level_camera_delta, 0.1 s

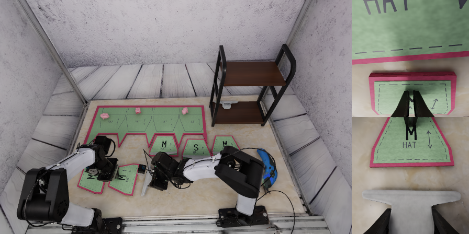R -135 861 307, -64 77 9, 14 0 99, 50. L -310 871 328, 19 98 -2, 12 0 99, 4. Camera 892, -2 79 62, 100 3 0

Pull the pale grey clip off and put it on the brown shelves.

R499498500500500501485 L487518480491500508499
